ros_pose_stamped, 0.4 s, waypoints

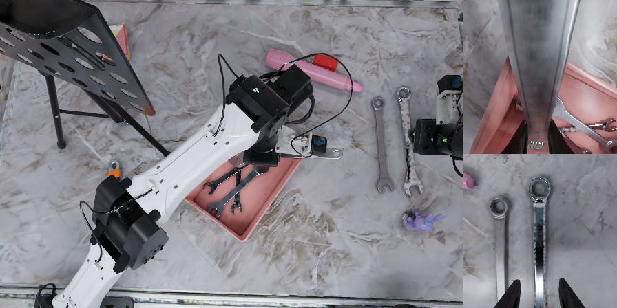R 387 -391 68, 41 0 -91, 0 -100 -1, 38. L 339 -62 62, -4 -16 -99, -99 12 2, 23. Camera 149 0 755, 26 2 -97, 3 -100 -1
right_pose: {position: {x: 0.3872, y: -0.3906, z: 0.0677}, orientation: {x: -0.978, y: 0.002, z: -0.210, w: 0.003}}
right_gripper: {position: 0.0381}
left_pose: {position: {x: 0.3394, y: -0.0622, z: 0.0621}, orientation: {x: 0.661, y: -0.746, z: 0.046, w: 0.068}}
left_gripper: {position: 0.0228}

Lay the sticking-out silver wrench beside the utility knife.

right_pose: {position: {x: 0.3870, y: -0.3905, z: 0.0676}, orientation: {x: -0.978, y: 0.001, z: -0.209, w: 0.003}}
right_gripper: {position: 0.0383}
left_pose: {position: {x: 0.2957, y: -0.0517, z: 0.1568}, orientation: {x: 0.732, y: -0.676, z: 0.089, w: -0.005}}
left_gripper: {position: 0.0000}
